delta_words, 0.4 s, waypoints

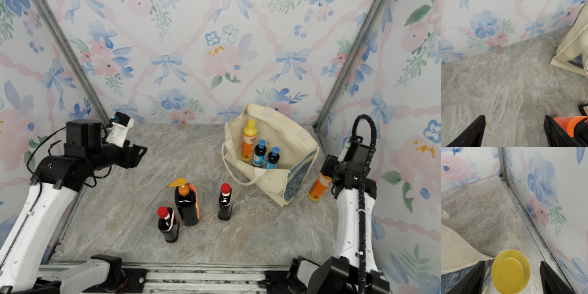R 409 618 428, 34 64 69, 90 1 -44, 58. L -273 530 438, 30 59 75, 93 2 -38, 65. Camera 856, 0 77 64, 100 0 0

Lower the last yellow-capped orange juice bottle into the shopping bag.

R down 15 away 3 tipnear 1 ccw 1 close 58 L right 0 tipaway 0 close 1
